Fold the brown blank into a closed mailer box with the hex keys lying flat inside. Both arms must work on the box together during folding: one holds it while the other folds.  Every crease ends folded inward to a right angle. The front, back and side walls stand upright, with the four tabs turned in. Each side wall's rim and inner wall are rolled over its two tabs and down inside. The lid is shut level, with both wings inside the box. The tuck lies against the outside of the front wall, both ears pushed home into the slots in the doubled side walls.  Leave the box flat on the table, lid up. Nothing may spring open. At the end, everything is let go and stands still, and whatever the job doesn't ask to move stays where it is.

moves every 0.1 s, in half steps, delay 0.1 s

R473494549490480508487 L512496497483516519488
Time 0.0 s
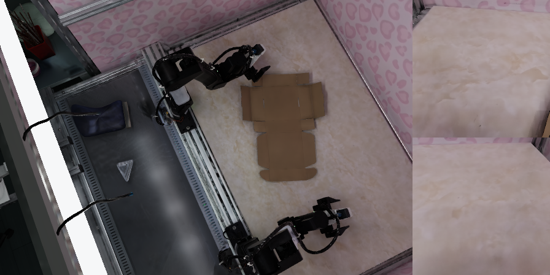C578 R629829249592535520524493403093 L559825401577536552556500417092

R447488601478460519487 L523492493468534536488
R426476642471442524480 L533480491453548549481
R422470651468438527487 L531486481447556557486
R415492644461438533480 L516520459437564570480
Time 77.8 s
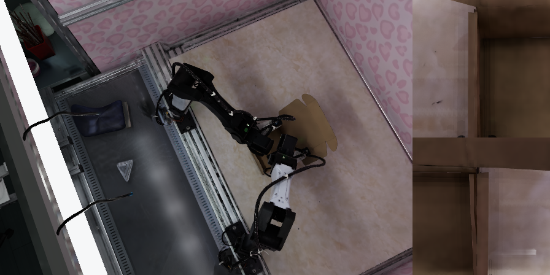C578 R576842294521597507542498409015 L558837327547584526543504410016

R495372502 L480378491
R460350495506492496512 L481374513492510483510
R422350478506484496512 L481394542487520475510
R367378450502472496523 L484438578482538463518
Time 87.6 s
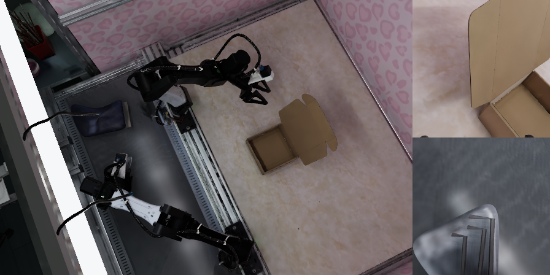C578 R424844291511579560598501481025 L560812355584535458472462412062

R504522495495498496500
R504522495495498496500
R504522495495498496500
R504522495495498496500
R504522495495498496500
R504522495495498496500
R504522495495498496500
R504522495495498496500
R504522495495498496500
R504522495495498496500
R504522495495498496500
R504522495495498496500
R504518495495498496500
R504516495495498496500
R504514495495498496500
R504510495495498496500
R504508495495498496500
R504506495495498496500
R504506495495498496500
R504506495495498496500
R504506495495498496500
R504506495495498496500
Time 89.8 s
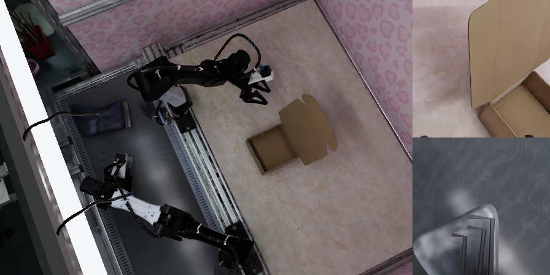C578 R424844291511580559598501481025 L560812355584535458472462412062

R504506495495498496500
R504506495
R504506495
R503506497
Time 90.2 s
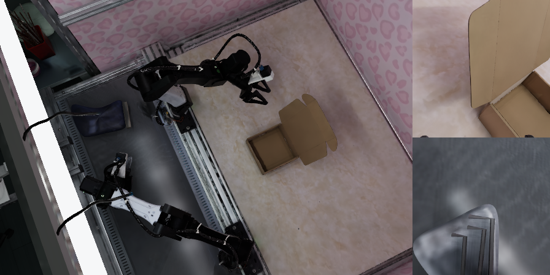C578 R424844291511580559598501480025 L560812355584535458472462412062

R503506497
R503500497
R503496497
R504490495
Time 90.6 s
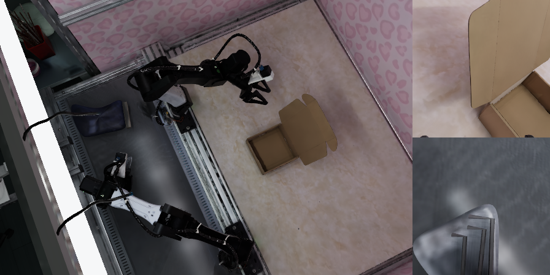C578 R424844292511580558598500481025 L560812355584535458472462412062

R504484495
R504478495
R506472496
R503474499
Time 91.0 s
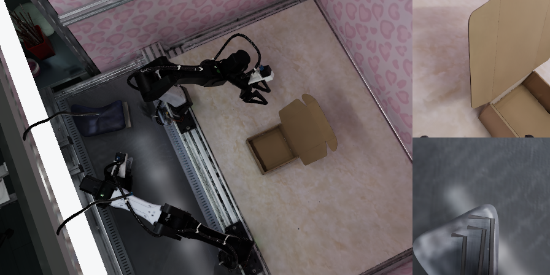C578 R424844291512582556598498482025 L560812355584535458472462412062

R500476500
R500474500
R499476502
R499476502
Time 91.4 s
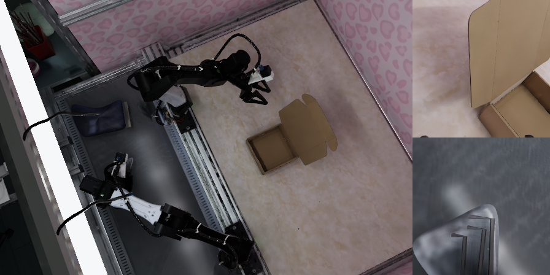C578 R425844290513582556598497482025 L560812355584535458472462412062

R497476501
R497476501
R498478504
R496478505505502504500
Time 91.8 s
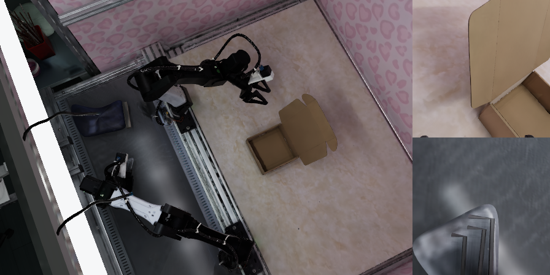C578 R425844290513582556598496482025 L560812355584535458472462412062

R495480506505500504500
R493480506506500505500
R492482507506502507500
R492482507506500507500
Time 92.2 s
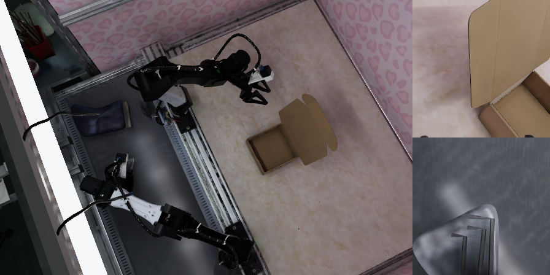C578 R426843290514582555598495482025 L560812355584535458472462412062

R498468505506502507500
R501456503506500507500
R506440492506500507500
R513432482506502505500
R516424459505502504500
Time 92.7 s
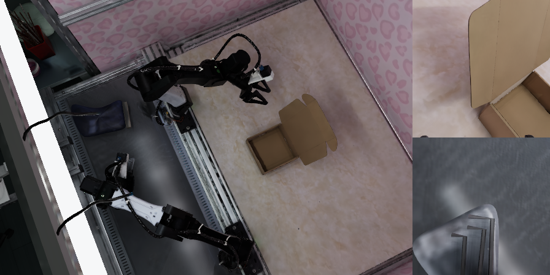C578 R428837289513582556598497482025 L560812355584535458472462412062

R517422438
R528422418
R538422412504500502500
R585434433504496502500
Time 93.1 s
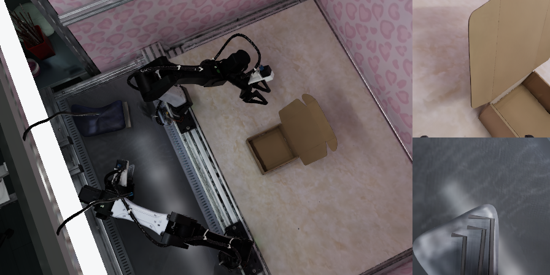C578 R432826277512582556599497484025 L560812355584535458472462412062

R624444460505494504500
R646448479504492506500
R635444493507488514500
R625452495504486515500
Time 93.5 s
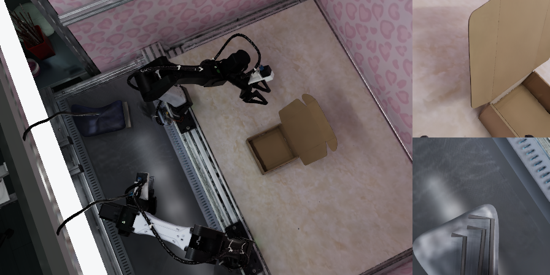C578 R458816269512582556599494487025 L560812355584535458472462412062

R625462491502482510500
R620472511501478507500
R618480534499476506500
R612492568498472504500
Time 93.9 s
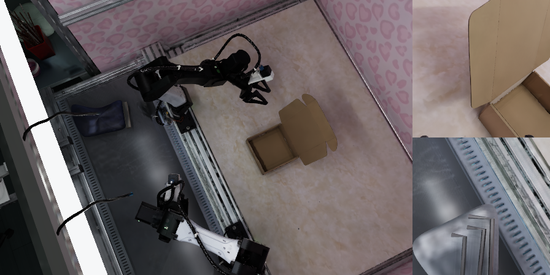C578 R484810269506582556600497493025 L560812355584535458472462412062

R604500591499466502500
R597504595499458502500
R595504591499450502500
R597498577501444503500
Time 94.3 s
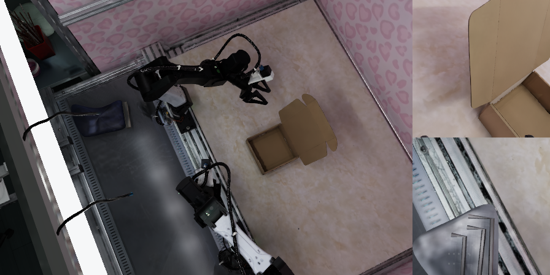C578 R509811282503585553600497498025 L560812355584535458472462412062

R601494568503442503500
R601498563505440504500
R601502568505442504500
R593512580506444505500
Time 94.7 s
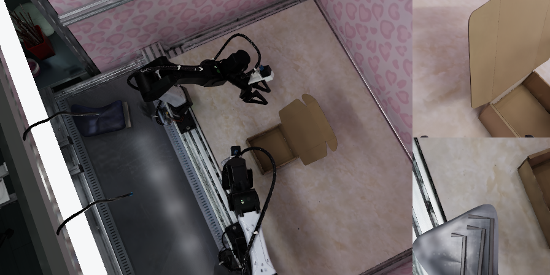C578 R534812289496587549599498510025 L560812355584535458472462412062

R589516593509446504500
R591512605515448505500
R598508608518454504500
R603508611518456504500
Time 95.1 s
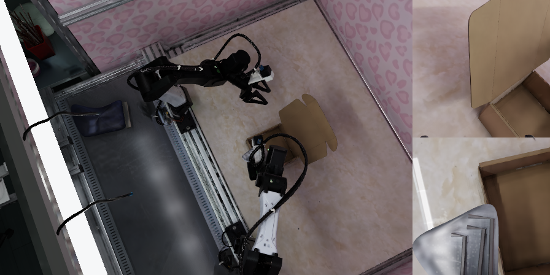C578 R554817300487589543597502525025 L560812355584535458472462412062

R607512608516460503500
R566506576516468503500
R520504542512476503500
R489496519511482505500
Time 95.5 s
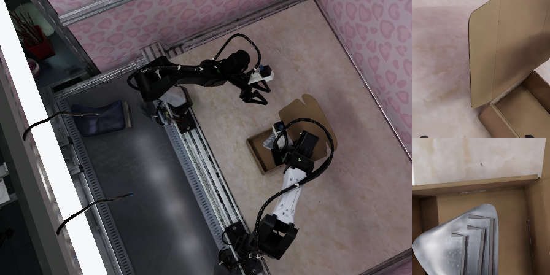C578 R570820310483588545593500536025 L560812355584535458472462412062

R482492520510486507500
R486494522508490506500
R486494520508492506500
R489496519506494505500
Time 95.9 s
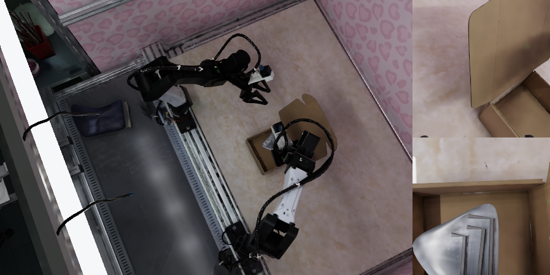C578 R568819311480587546592500540025 L560812355584535458472462412062

R495500515505496504500
R499502513
R503502508
R503502503
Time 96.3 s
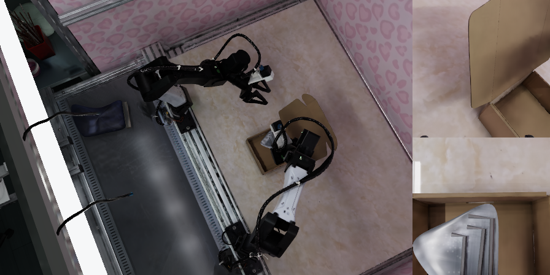C578 R567819313477585547591502542025 L560812355584535458472462412062

hold
hold
hold
hold
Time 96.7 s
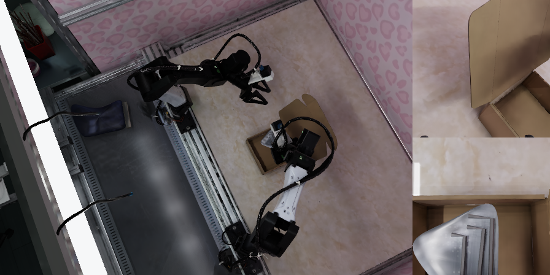C578 R567819313477585547591501542025 L560812355584535458472462412062

hold
R502530496
R502560496
R501576494
R501588492
R503580497
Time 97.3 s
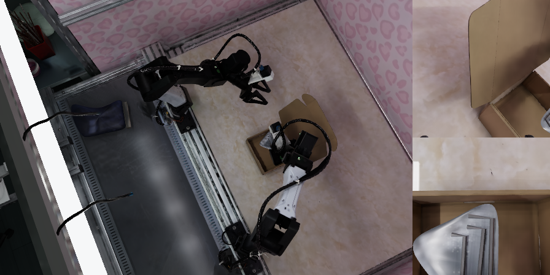C578 R567828313477586546591502542025 L560812355584535458472462412062

R504564500
R504554500
R504546500
R503544497
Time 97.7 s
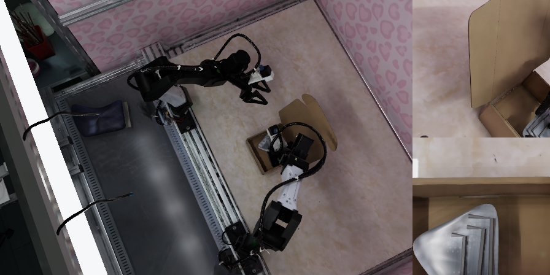C578 R567836313477585547591501542025 L560812355584535458472462412062

R502538495
R501534492
R501530492
R501530489
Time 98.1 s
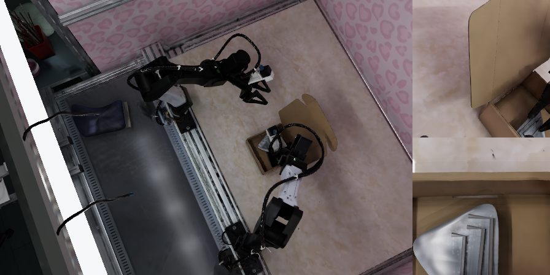C578 R568840314478585548591500542025 L560812355584535458472462412062

R499530488
R498530486
R498530486
R500526487
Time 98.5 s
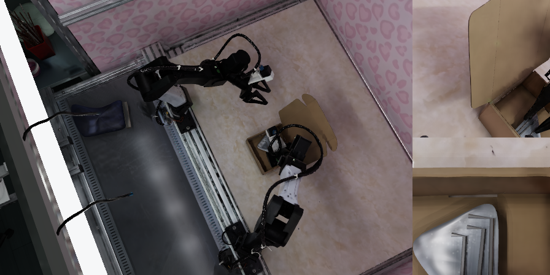C578 R568843314478585548591500542025 L560812355584535458472462412062

R500522487
R498518486
R498516486
R496516485
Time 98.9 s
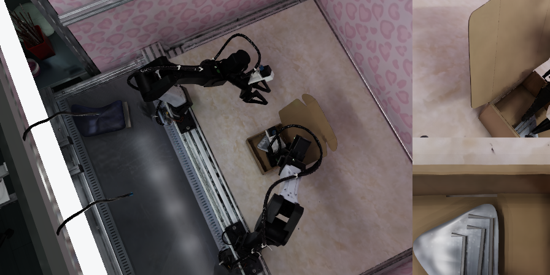C578 R568843314478585549591499542025 L560812355584535458472462412062

R496516485
R495514487
R498510490
R499510488
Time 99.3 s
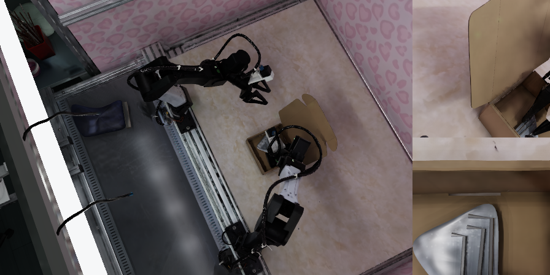C578 R567844314477584549591500542025 L560812355584535458472462412062

R499510488
R499510488
R499510488
R499510488494500499500
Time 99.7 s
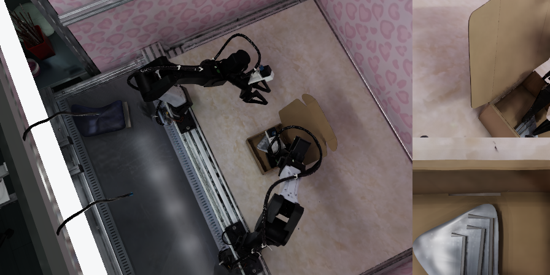C578 R567844314477584549591500542025 L560812355584535458472462412062

R499508488494500499500
R503504484494500499490 L517508492
R507500479 L534514483
R505500480 L533514486
R504500482 L521506492
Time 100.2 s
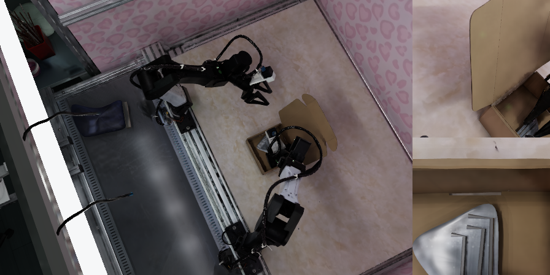C578 R567844313476583550591501542025 L563815353582537457472461413062

R503498484495500498514 L512494503502496496500
R502498486 L508494501
R505496489497500497496 L506496501
R501494492499500497489 L506498501
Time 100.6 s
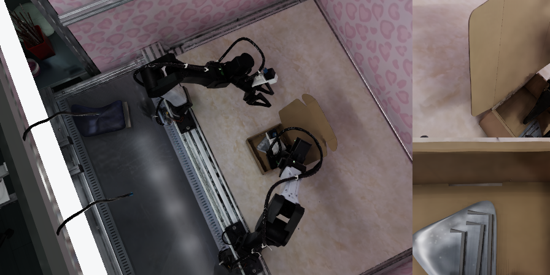C578 R567845312476584548590502543032 L564814353584536458472462412062

R504492495499502497495 L504498500
R506492496
R506492496
R505494498
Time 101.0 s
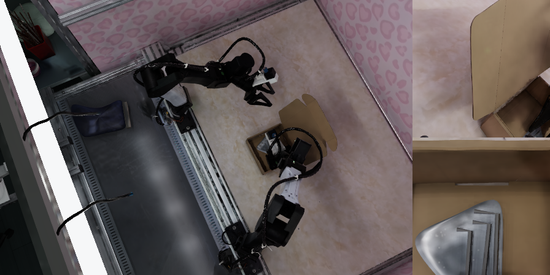C578 R567845312476584548590502543026 L565813353584535459473462412062

R505488498499502497514
R504484502501502498514
R504454502503500499507
R505422504
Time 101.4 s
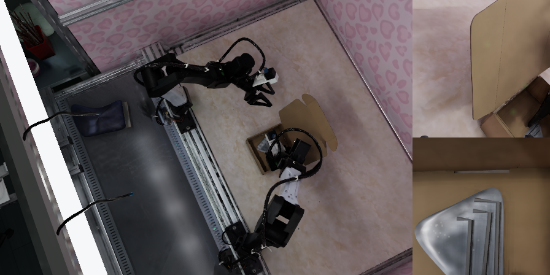C578 R568845309478587544591502542040 L565814353584535459473462412062

R511374501509500500500
R521334503515500500500
R557330491531524510506
R584346470540548523506
